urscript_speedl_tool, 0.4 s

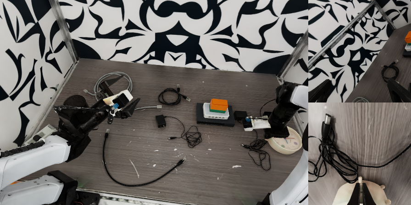R 452 687 404, 5 100 -2, 13 1 99, 6. L -85 473 452, 69 -8 72, 56 70 -45, 91. Camera 723, 0 77 64, 100 0 0

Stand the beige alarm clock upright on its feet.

speedl(in_tool([-0.005, 0.025, -0.039, 0.01, 0.00, 0.00]), a=5) # right
rq_move(255) # right
speedl(in_tool([0.000, 0.000, 0.000, 0.00, 0.00, 0.00]), a=5) # left
rq_move(0) # left
